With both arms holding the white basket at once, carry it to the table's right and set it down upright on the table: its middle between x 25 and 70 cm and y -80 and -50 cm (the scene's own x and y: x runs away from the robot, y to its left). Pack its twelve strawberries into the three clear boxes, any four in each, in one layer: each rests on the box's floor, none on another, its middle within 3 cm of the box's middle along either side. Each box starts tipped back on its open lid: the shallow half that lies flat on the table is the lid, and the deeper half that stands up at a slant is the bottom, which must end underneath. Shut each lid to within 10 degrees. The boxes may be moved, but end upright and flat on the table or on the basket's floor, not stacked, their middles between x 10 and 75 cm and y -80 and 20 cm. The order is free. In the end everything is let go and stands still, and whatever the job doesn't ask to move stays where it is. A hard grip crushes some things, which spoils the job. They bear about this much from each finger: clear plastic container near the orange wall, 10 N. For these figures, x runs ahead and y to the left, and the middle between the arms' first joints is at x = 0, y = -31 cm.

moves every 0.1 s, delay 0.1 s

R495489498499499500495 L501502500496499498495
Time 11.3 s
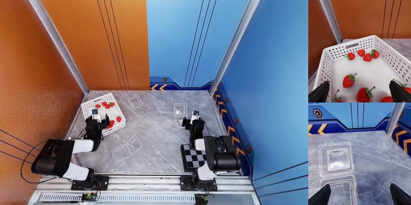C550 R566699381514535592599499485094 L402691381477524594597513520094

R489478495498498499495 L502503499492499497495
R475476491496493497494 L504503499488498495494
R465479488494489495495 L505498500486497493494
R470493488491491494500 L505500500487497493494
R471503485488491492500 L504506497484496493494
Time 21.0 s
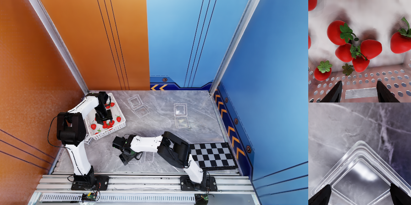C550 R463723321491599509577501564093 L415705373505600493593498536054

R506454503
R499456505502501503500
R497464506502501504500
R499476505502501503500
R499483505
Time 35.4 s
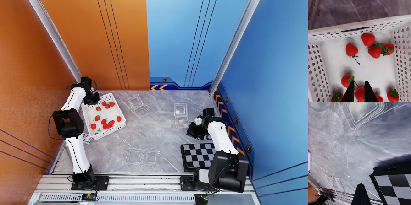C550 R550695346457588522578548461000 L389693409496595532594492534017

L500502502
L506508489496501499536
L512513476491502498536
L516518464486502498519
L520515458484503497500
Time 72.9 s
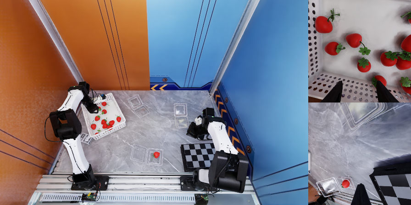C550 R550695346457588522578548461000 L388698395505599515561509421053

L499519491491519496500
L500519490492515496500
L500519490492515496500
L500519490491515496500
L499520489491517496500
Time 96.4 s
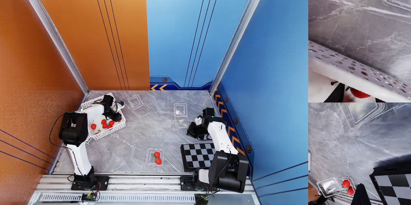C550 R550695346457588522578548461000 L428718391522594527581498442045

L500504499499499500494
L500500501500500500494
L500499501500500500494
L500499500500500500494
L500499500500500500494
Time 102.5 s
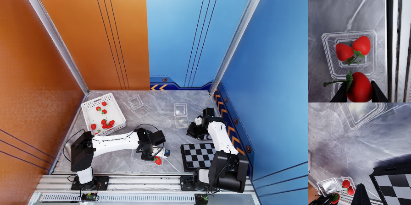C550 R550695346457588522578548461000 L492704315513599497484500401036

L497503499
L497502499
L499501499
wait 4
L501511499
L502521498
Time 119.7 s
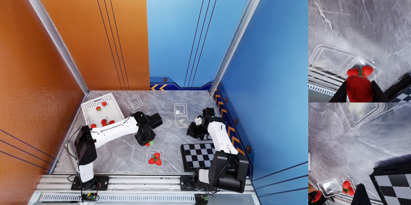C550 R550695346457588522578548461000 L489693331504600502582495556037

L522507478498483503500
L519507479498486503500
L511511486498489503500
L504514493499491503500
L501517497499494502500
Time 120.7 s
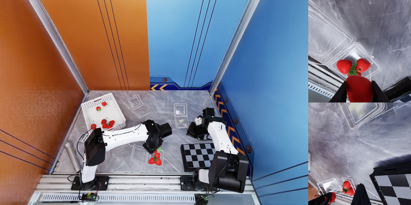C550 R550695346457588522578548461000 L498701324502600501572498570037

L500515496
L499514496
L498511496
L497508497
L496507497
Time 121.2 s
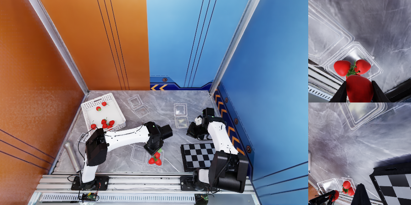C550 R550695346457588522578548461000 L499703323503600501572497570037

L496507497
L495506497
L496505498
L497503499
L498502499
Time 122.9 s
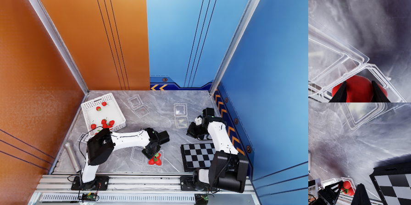C550 R550695346457588522578548461000 L494719322499600499570502571037

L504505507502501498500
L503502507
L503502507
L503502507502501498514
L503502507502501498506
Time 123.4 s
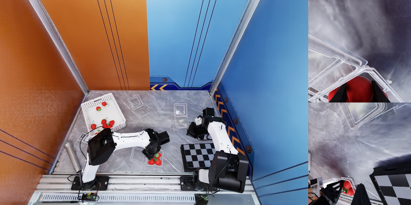C550 R550695346457588522578548461000 L495720322499600499571501571042

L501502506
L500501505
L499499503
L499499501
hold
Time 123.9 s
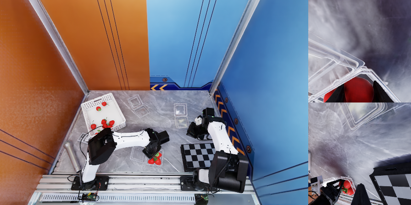C550 R550695346457588522578548461000 L495720324501600501571499570043

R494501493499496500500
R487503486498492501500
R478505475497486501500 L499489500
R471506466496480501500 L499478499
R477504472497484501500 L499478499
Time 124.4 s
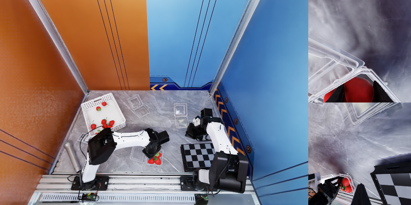C550 R545696342455588516582547469000 L495720324500600501571500570043

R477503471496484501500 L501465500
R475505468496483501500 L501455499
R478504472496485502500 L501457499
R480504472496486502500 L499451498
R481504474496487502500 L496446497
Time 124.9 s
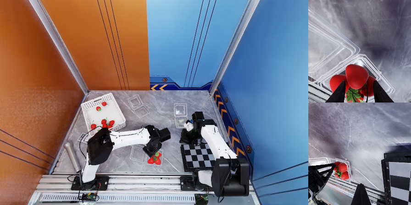C550 R537697333453588504587547484000 L496712324499600501571500570043

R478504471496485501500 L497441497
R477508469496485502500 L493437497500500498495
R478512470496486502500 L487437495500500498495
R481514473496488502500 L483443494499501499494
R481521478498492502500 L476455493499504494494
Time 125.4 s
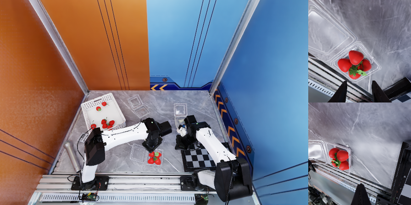C550 R529701322454588490589546499000 L496694325500600502571499570037

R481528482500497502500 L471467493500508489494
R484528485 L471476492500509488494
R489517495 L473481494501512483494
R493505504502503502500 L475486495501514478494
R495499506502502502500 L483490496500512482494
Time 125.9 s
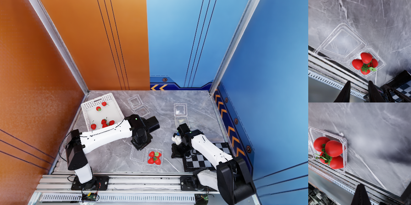C550 R525710316454588487589546501000 L480689324509600501576493564026

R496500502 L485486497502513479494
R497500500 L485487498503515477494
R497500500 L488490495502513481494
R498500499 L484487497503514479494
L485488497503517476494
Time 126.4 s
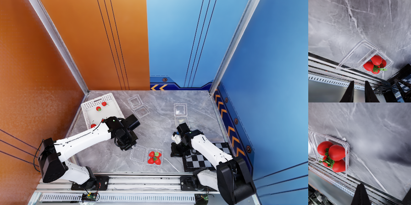C550 R524709317453588489588547501000 L468688324526597500580479556015

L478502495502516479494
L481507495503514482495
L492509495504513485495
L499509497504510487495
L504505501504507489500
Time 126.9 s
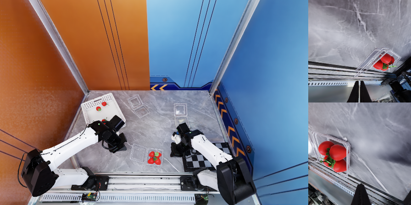C550 R524709317453587489588548501000 L456695322537593494582470548000

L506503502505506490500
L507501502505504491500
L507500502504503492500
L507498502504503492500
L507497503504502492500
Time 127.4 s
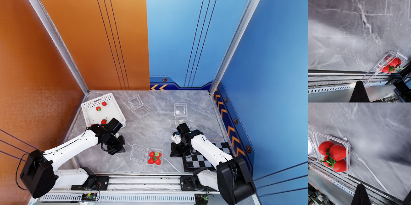C550 R524709317453587488588548501000 L454700322539592494583468545000

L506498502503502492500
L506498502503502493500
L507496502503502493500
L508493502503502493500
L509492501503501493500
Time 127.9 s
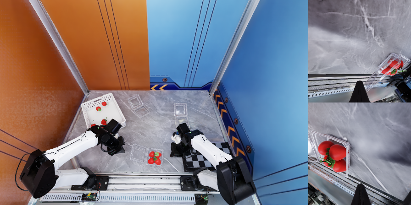C550 R524709317453587488588548501000 L453703322540591494583467545000

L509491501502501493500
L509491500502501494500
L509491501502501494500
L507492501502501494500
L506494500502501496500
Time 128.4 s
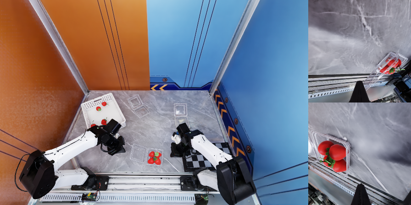C550 R524709317453587488588548501000 L455702322543590495582463544000

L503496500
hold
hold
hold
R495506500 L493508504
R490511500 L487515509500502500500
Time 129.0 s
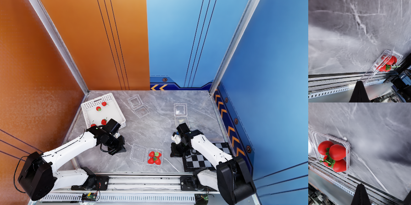C550 R523710317453587488588547501000 L455701322546589496581460543000

R486516502 L492525508
R485516506502502501500 L502531505
R484516509503503501500 L513533501
R483516510504504501500 L518532502
R483516511504504501500 L519529504
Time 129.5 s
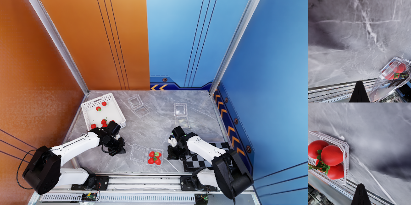C550 R518717314454587484588547502000 L455712323545589493583462541000

R483515512504504501500 L518527506
R488510513504504500500 L512518507502497500500
R493504513505504500500 L507510508502497500500
R497500512505504500500 L502504507502497501500
R499500509504503500500 L499504505501497502500
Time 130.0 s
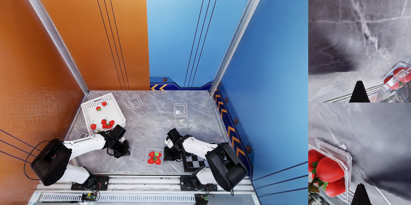C550 R514721315453587486588548500000 L460718323547588494582459540000

R500500507503502499500 L505494501500498502500
R500499507503502499500 L512484500500498503500
R500499506 L520472499
R500499504 L524463502
R500498503 L523461500500497501500
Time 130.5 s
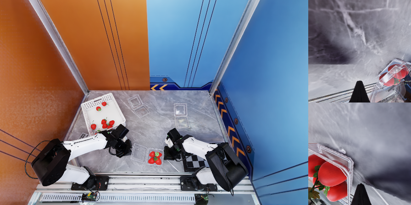C550 R514722317453588488588547499000 L466712323547588495582459539000

R499498502 L521463498499496502500
R499498501 L523468496498496503500
R499498501 L526470496498496503500
L530478496498496503500
L533487496498496504500
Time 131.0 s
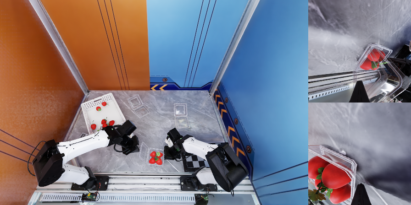C550 R514721317453588489588547500000 L479697322549587495581456538000

L536497496498496504500
L539501498499496504500
L539509500500496502500
L540514502501495501500
R508495500 L535520504501495500500
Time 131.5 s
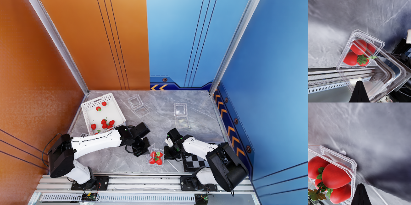C550 R514721317453588489588547500000 L493700318545589492583461540000

R517490499 L532523506502496499500
R522477500 L525520508503496498500
R522467500 L520516509503497498500
R515470497497497500500 L515510508503497498500
R511468492496496500500 L511513507503498499500
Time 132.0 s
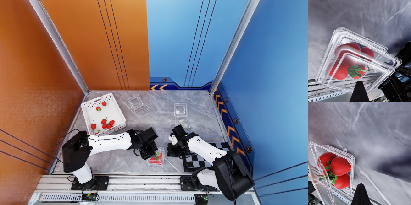C550 R520712321452588495588548501000 L501708318546589493582461541000

R510467487494497499500 L510516505
R508472488494498500500 L507516504
R506482490495498500500 L503514503
R505496488494499500500 L499512503501498503500
R504501489494499500500 L498511502500498503500
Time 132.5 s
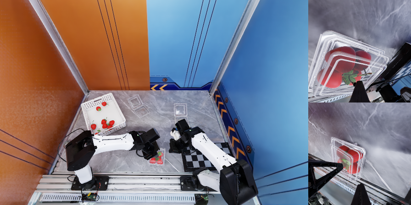C550 R522702320453588493588547502000 L505710318548587494581458541000

R502501493495500500500 L497511502500498504500
R502500495496500501500 L497509502500499503500
R501500496497500501500 L497505501
R501500497 L498489500
R500500498 L498479500
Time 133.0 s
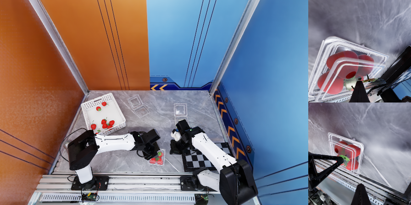C550 R522702318453588490588548501000 L504712319547588495581460542000

L498476500
L499470500
L501466500
L503463501501500497500
L503464501502500496500
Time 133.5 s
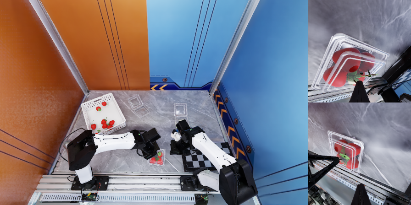C550 R522703318452587489588548501000 L503708319543590494583464542000

L503467500501500496500
L502470499501500497500
L503471499501500497500
L504470500501501496500
L503470500501501495500
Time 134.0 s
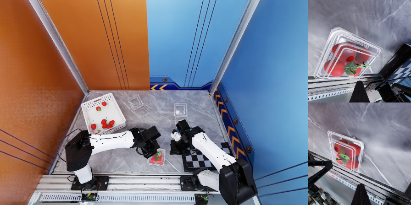C550 R522703318452587489588548501000 L503704319542591494583464543000

L503472500501501495500
L503474500501501495500
L504476500501501495500
L505477501501501495500
L505477501502501495500
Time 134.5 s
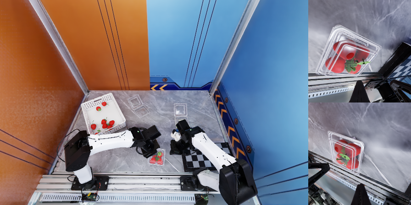C550 R522702318452587489588548501000 L502703318541591494583465543000

L505477501502501495500
L504480500501501495500
L502488500500500497500
L501497499
L500502498
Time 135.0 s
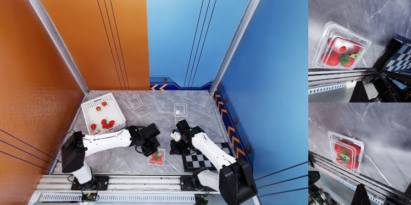C550 R522702318452587489588548501000 L504697319546589496582460542000

L500502499
hold
hold
L501502499
L501502499
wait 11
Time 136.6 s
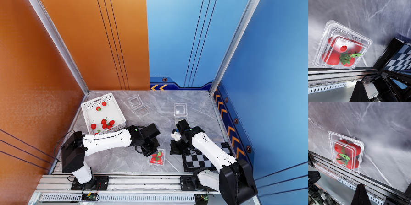C550 R522702318452587489588548501000 L504697319545589495582461542000

hold
hold
hold
R504501510500504497540 L489495509501500501540
R508502520500507495540 L478489518502499503540
R512502529501510493540 L467490525503499505537
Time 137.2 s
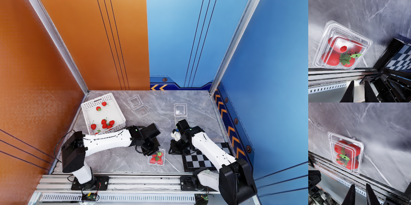C550 R523702320453588490588547498040 L502697320545589496582461543039

R515502533501512491540 L460489528504499506515
R516502534501513490536 L458489527504500506507
R512502526502510492517 L467489517504501505500
R513503526502510492500 L467491517504501505500
R514503528501511491500 L464492518505502506500
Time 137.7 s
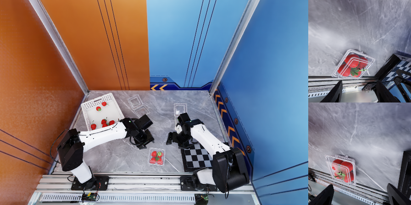C550 R528703331461592496591538486084 L491697331539592498582466546053

R516503535501513490500 L458491525505501507500
R513503527502510492500 L465491519505501506500
R514503526502510492500 L465492518505501506500
R515503528501511491500 L464491519505501506500
R517503535501513490500 L459490524506501507500
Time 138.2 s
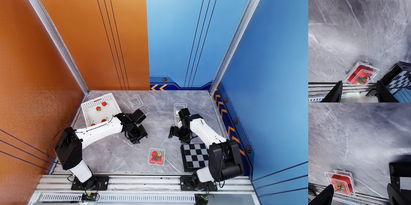C550 R532703343470595501592530474085 L480697340534594501583470547053

R514503527501511492500 L465490520505501506500
R514503525501511492500 L466490519506501506500
R515502527501512491500 L465491520505502507500
R517502534501514490500 L459491524505501508500
R515503525501511491500 L466491520505501507500
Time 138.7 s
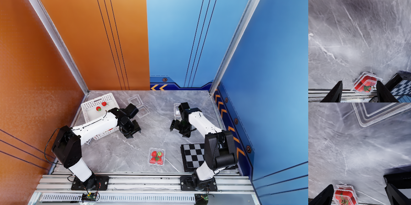C550 R537703355478597506590522462085 L467696350529595506583472549053

R516503524500512491500 L466495518504501508500
R517504525500512490500 L464498518503501509500
R519503532500514489500 L458498523503501510500
R516504523500512491500 L465499518502501509500
R517504522500512491500 L465501517501501509500
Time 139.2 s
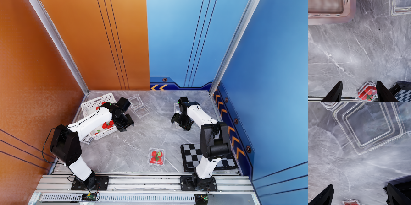C550 R541704367488599510585515450085 L455694360524596512583474550053

R518503523499513490500 L464501517501501509500
R520503530499514489500 L459500523502501510500
R517504522499512490500 L465500517501501509500
R517504519499511490500 L466499516501501509500
R518504517498512490500 L465499517501501509500
